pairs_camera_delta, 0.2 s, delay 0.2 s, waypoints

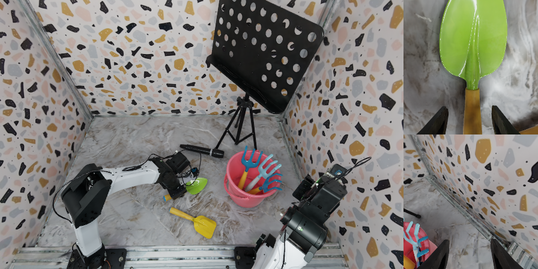R 364 163 628, 60 -18 78, 72 54 -44, 50. L -99 248 900, 19 54 82, 49 67 -55, 51. Camera 881, 1 -64 -76

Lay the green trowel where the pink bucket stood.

R: position x=+0 y=+0 z=-1 rotation rx=-0.2 ry=+0.1 rz=+0.2 grip=-1 | L: position x=+5 y=+10 z=+10 rotation rx=-0.2 ry=+0.4 rz=+0.2 grip=-1
